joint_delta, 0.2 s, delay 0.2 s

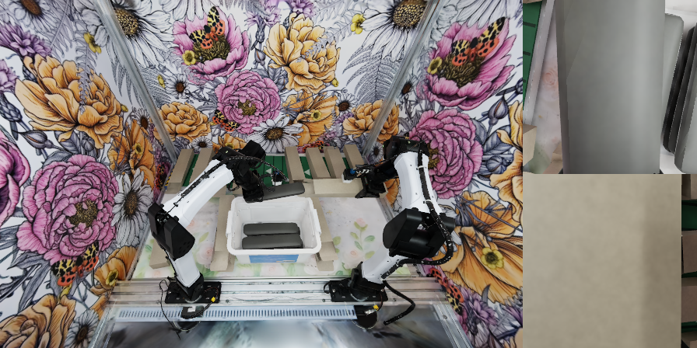R joints -16 94 99 -91 -23 -106, 299 -320 238, 21 36 -91, 98 -3 21, 70. L joints -37 99 106 -78 9 42, 280 54 231, 14 -31 -94, -98 -17 -10, 46. Camera -176 30 853, 67 2 -74, 0 -100 -3

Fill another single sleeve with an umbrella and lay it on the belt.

R570498498500500500494 L472500496508500511489
